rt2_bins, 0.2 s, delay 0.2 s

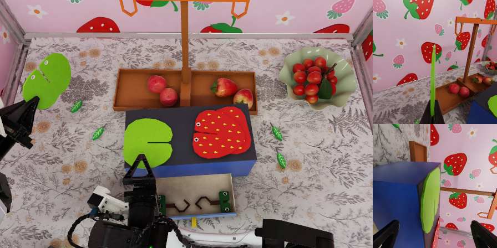R 218 99 163, 97 5 -23, 23 1 97, 95. L 342 336 269, 87 -49 2, -49 -87 0, 3. Camera 5 -6 867, 43 1 -90, 0 -100 -1

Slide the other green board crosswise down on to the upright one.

0 128 128 128 128 128 128 0 128 128 128 128 128 128 255
